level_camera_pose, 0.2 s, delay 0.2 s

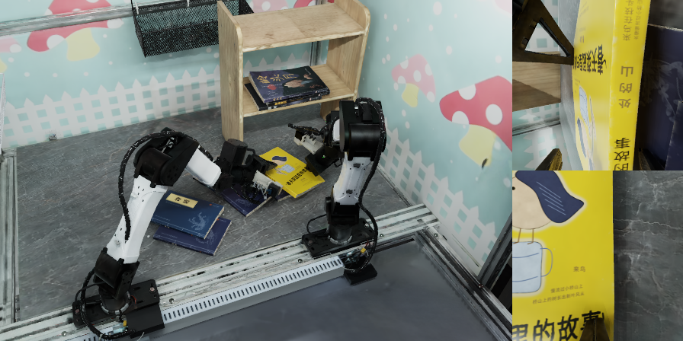R 185 986 1146, -37 84 40, 70 -3 71, 0. L 57 972 1103, 72 43 54, -33 90 -29, 52. Camera 1018, 1 66 75, 100 -1 0
R546746536463584540570497571000 L514743526572543554467590471052

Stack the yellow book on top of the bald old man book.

R548750533467588533571500570000 L518742529576537554473593474027
